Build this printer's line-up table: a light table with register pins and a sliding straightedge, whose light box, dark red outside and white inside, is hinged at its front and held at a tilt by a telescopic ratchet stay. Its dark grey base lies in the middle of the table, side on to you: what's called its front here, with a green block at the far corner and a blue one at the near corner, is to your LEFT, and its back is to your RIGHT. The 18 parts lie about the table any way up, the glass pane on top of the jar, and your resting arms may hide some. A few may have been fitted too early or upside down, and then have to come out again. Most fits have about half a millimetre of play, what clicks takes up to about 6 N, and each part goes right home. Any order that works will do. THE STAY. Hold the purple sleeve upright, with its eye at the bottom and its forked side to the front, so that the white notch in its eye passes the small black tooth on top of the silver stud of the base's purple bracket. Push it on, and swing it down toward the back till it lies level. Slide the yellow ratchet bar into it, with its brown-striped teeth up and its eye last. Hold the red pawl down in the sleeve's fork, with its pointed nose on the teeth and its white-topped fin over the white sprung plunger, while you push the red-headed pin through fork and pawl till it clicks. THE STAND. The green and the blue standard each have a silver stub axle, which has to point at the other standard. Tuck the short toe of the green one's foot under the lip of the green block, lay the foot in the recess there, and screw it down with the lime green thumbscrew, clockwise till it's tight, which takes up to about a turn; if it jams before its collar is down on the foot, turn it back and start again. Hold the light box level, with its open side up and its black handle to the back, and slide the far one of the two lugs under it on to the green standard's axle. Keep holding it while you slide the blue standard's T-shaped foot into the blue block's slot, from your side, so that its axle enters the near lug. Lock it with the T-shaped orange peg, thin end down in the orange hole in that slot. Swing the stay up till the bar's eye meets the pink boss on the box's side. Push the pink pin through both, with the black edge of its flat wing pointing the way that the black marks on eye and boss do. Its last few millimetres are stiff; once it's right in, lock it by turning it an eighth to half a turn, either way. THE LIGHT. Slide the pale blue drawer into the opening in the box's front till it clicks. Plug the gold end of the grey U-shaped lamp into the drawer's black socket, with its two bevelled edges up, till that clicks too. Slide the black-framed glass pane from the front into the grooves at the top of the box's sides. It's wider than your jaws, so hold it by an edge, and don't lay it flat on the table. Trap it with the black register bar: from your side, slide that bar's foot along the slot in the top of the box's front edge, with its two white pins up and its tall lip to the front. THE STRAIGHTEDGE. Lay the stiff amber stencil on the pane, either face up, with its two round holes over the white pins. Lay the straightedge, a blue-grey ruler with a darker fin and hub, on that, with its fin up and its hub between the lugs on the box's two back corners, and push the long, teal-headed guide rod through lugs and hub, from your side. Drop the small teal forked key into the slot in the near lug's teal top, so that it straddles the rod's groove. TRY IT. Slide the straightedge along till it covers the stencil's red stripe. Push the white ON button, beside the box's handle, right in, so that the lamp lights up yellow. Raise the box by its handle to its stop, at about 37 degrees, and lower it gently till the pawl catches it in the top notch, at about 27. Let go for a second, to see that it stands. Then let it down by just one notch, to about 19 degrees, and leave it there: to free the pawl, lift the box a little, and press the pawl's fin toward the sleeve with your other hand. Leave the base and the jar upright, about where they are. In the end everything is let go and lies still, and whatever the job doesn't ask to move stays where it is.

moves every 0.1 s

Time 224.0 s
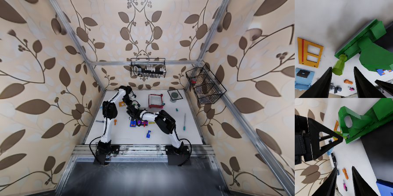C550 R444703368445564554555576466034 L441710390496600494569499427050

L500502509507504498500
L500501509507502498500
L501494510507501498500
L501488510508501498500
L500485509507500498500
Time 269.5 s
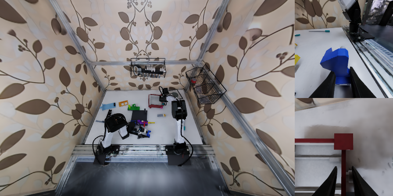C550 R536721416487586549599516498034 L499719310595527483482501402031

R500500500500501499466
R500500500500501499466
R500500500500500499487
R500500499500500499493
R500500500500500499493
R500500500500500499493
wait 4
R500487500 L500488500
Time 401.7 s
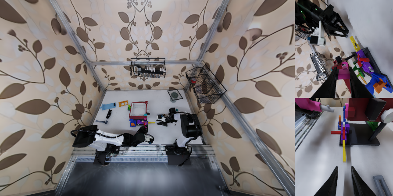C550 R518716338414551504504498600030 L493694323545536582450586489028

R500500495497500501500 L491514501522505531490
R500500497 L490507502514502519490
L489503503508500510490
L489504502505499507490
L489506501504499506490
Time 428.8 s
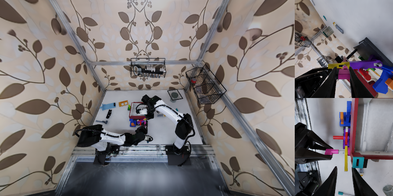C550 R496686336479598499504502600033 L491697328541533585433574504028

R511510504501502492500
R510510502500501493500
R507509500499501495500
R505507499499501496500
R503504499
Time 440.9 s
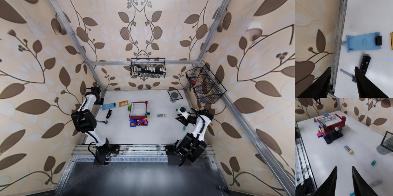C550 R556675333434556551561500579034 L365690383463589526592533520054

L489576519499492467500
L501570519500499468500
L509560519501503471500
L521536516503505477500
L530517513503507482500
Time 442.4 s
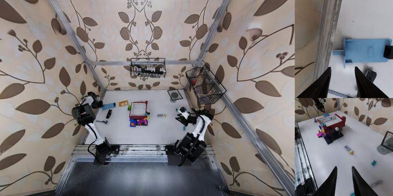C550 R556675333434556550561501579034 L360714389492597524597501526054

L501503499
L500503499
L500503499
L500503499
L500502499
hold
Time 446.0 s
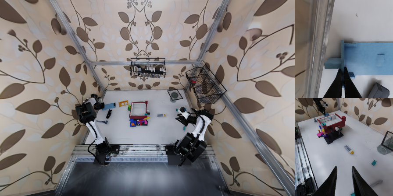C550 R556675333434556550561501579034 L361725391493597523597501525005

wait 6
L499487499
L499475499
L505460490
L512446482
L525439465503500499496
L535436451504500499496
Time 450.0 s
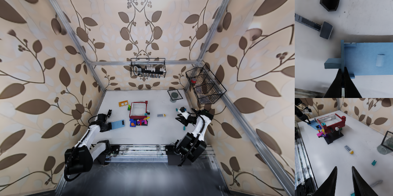C550 R556675333434556550561501579034 L400718328493597523597501526005

L500513498
L500513498
L500514498
L501514498
L501514499
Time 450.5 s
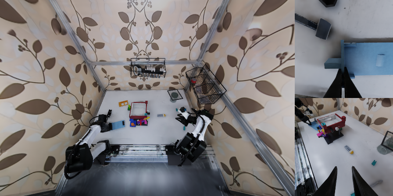C550 R556675333434556550561501579034 L400722328493597523597501526005

L500514499
L500511498
L500508498
L500506498
L500506497
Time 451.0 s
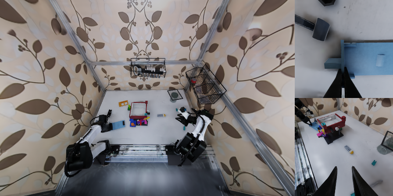C550 R556675333434556550561501579034 L400723329493597524597501526005

L501506496
L501506495
L501505495
L500503497
hold
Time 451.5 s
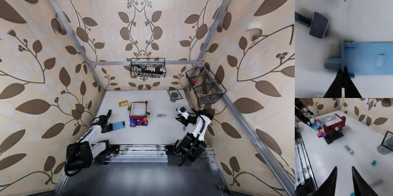C550 R556675333434556550561501579034 L400725328493597522597501526005

hold
hold
L500500500500500500516
L500499501500500500516
L500499501500500500512
hold
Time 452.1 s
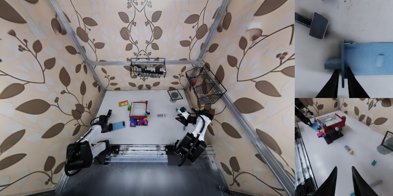C550 R556675333434556550561501579034 L400725328493597522597501526019

L500489497
L501478494
L500466493498492496500
L498458493496485492500
L494466492490473485500
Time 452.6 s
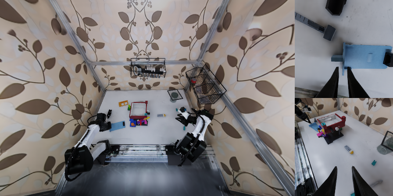C550 R556675333434556550561501579034 L398714329494597524594497534019

L493477490486465479500
L494487489483460475500
L498492490483458474500
L500493493485457474500
L500493496486456475500
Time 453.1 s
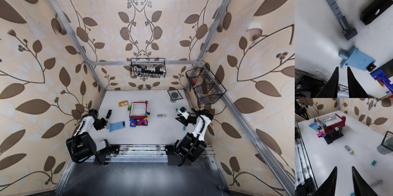C550 R556675333434556550561501579034 L393710330513599510562484577019

L499497497485455474500
L500501497485455474500
L500504499485455474500
L500506500485455474500
L500507502486457475500
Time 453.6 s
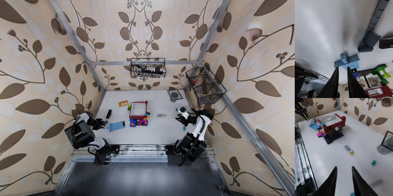C550 R556675333434556550561501579034 L389714330537593507505490599019

L500507502487460476500
L502501502491472483500
L503497503495484489500
L504493503498492494500
L504494502499495496500
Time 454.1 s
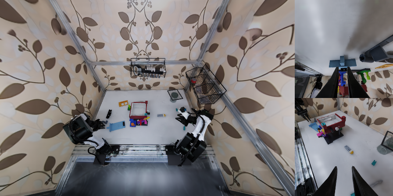C550 R556675333434556550561501579034 L388717331548587512478499597019

L504495500498497496500
L504495499498498496500
L503496498498498497500
L504497496498499497500
L504499495497499497500
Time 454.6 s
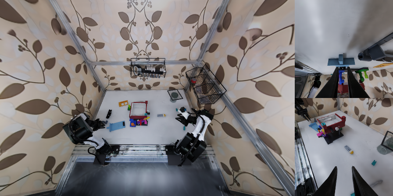C550 R556675333434556550561501579034 L388716331549586513475499597019

L503499496
L502500498
hold
hold
hold
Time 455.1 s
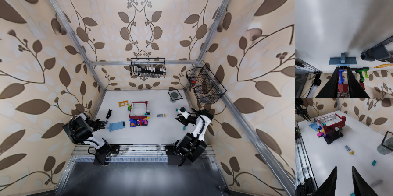C550 R556675333434556550561501579034 L389715330551585512475502597019

L504507501501501500519
L507513502501501500519
L508514502501501500510
L508516502
L507515504
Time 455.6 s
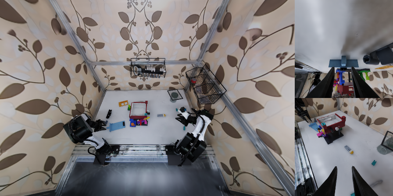C550 R556675333434556550561501579034 L391718330551585512474502597038

L507515504
L505512503
L505511504
L505511503
L506512503
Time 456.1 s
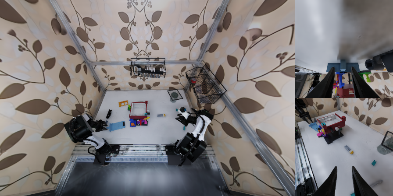C550 R556675333434556550561501579034 L392721331551585512474502597038

L507513502
L505511503
L504508502
L503506502
L503505501
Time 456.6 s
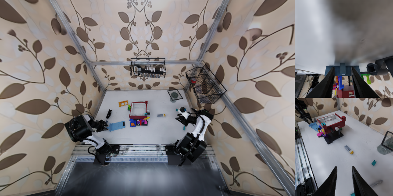C550 R556675333434556550561501579034 L393723332551585512474502597038

L503505500
L503504500
L503503500
L501502501
hold
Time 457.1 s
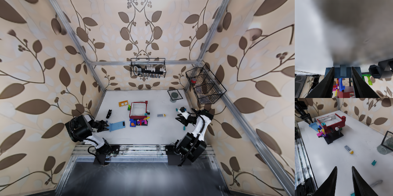C550 R556675333434556550561501579034 L394724332551585512475501597038

hold
hold
hold
hold
L501500499500500500462
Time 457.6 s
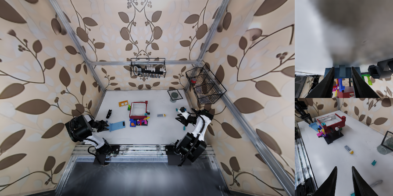C550 R556675333434556550561501579034 L394725332551585513475501597027

L501500500500500500462
L500499500500500500485
L500499500500500500490
L500499500500500500489
L500499500500500500489
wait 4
L500487500
L500475500
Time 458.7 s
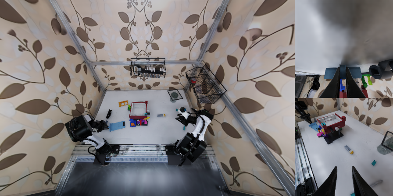C550 R556675333434556550561501579034 L394724332551585512475501597012

L503461510500502501490
L505452521500505501490
L513455540499509500490
L518460551497512498490
L521468555496512497490
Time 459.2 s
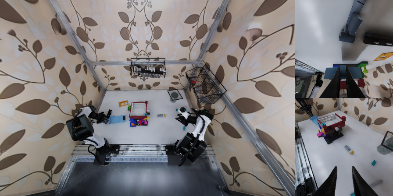C550 R556675333434556550561501579034 L397707348549587509489496599012

L520473554495511497490
L518475547495510497490
L517475544495509497490
L520482528495507497490
L523488514495504497490
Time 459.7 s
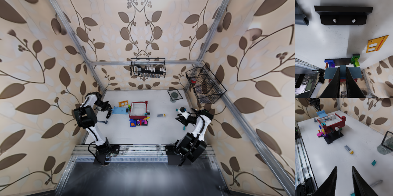C550 R556675333434556550561501579034 L404699369549587501504497600012

L518494499495501497490
L510497497496499497490
L502498499497498498490
hold
hold
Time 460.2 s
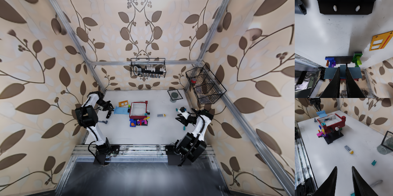C550 R556675333434556550561501579034 L407698368550586497505500600012

L500498502
L500499502
hold
hold
hold
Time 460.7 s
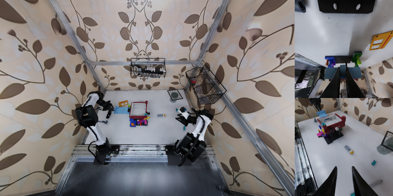C550 R556675333434556550561501579034 L408698369551586497505501600012

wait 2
L502500500
L504500500
L505501500
L506501500
L506501500
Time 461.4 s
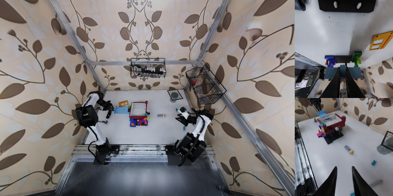C550 R556675333434556550561501579034 L408697369552586496504502600012

L505501500
L503501500
hold
hold
hold
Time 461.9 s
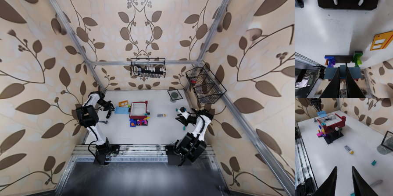C550 R556675333434556550561501579034 L409698368552585496504502600012

hold
L499497501
L499497500
L500497500
L500497500
L500497500
L499498500
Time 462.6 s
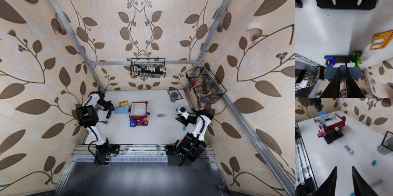C550 R556675333434556550561501579034 L409698369552586497504501600012

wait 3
L501500500
L502500499
L503500499
L504500499
L505500500
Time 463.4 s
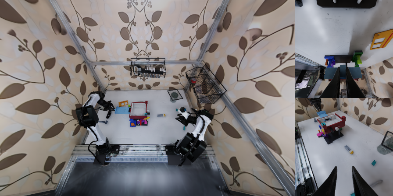C550 R556675333434556550561501579034 L410698368551586497505501600012

L505500500
L504501500
L502501500
hold
hold
hold
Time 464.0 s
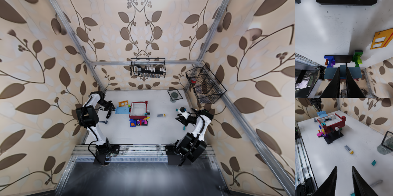C550 R556675333434556550561501579034 L411698368551586497505501600012

hold
L504500500
L507499500
L508499500
L508499500
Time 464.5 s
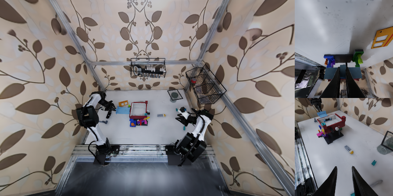C550 R556675333434556550561501579034 L413698368551586497505501600012

L507499500
L507500500
L508500500
L508500501
L508500501
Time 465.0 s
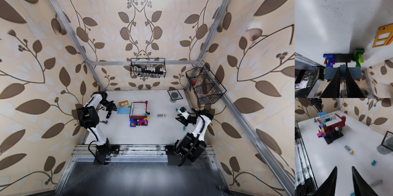C550 R556675333434556550561501579034 L416698368551586497505501600012

L508499501
L508500500
L507499500
L508500500
L508500501
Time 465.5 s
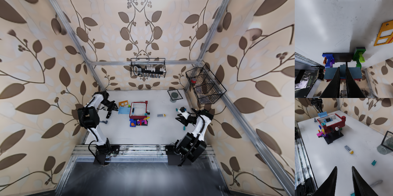C550 R556675333434556550561501579034 L419698368551586497504501600012

L508500501
L508500501
L508500501
L508499501
L508499501
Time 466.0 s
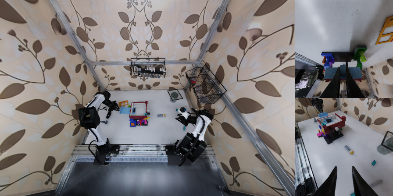C550 R556675333434556550561501579034 L422698368551586496505501600012

L508499501
L507500501
L508500501
L508500501
L508500501
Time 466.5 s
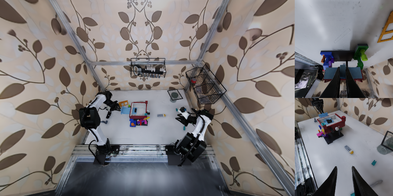C550 R556675333434556550561501579034 L426698368551586496505502600012

L508500501
L509500501
L508500501
L508500501
L508499501
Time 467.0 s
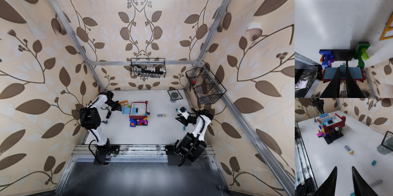C550 R556675333434556550561501579034 L429698367551586496504502600012

L508499501
L508500501
L508500501
L507500502
L508500502
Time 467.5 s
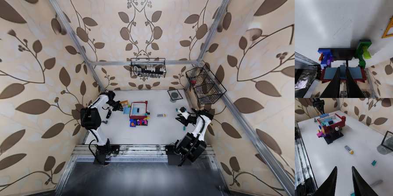C550 R557675333434556550561501579034 L432697367551586496504502600012

L509500502
L508500502
L508499502501500499490
L508499502
L508499502
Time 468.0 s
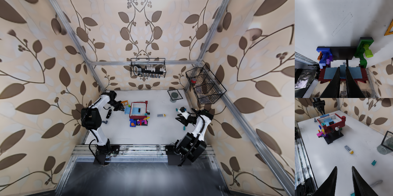C550 R557675333434556550561501579034 L435698367551586496505502600012

L508499501
L509500501
L508500502
L509499502
L509499502
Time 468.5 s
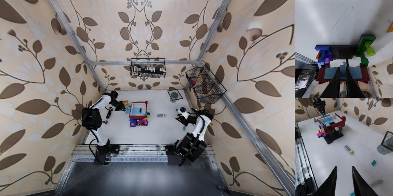C550 R557675333434556550561501579034 L438698367551586496505502600012

L508500502
L509499502
L509499502
L508499502
L508499502
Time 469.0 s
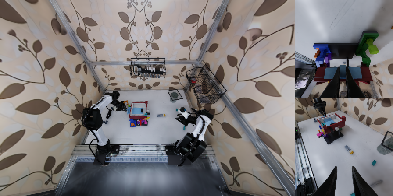C550 R557675333434556550561501579034 L442697367552586496504502600012

L509500502
L509500502
L509499502
L509499502
L509499502
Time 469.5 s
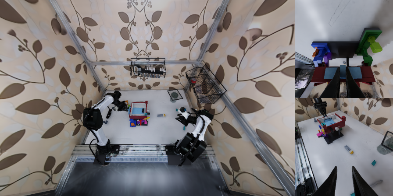C550 R557675333434556550561501579034 L445698367551586496504502600012

L510498502502500499490
L510498502502501498490
L511497502502501497490
L513497502502502497490
L514496502502501496490
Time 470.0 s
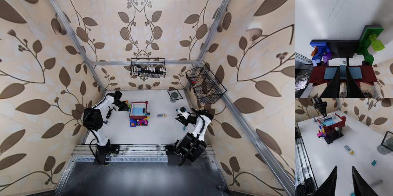C550 R557675333434556550561501579034 L447698367551586497504501600012

L514496502501501495490
L515495502501502494490
L516494502502502494490
L517493502502502493490
L517494501501502493490
L517494500501502494490
L517494500501502494490
L517494500501502494490
L516494500501502494490
L517494500501502494490
L517494500501502494490
L516494500501502494490
L507497500500501497527
L498500500500500501527
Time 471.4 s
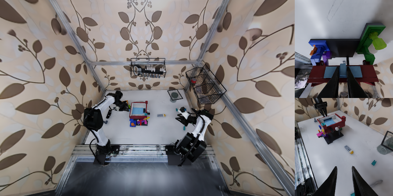C550 R557675333434556550561501579034 L448697367552585497505501600027

L497500501500500501521
L494501502
L489490502
L484479503501501502500
L490459513510511496500
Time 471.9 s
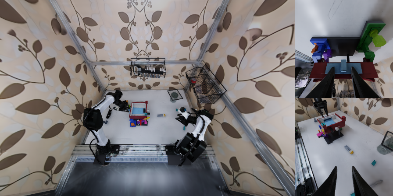C550 R557675333434556550561501579034 L448694367553585497506500600038

L497446524518522491500
L508441529525531486500
L515447530528537485500
L522462523528540487500
L528471519531541489500
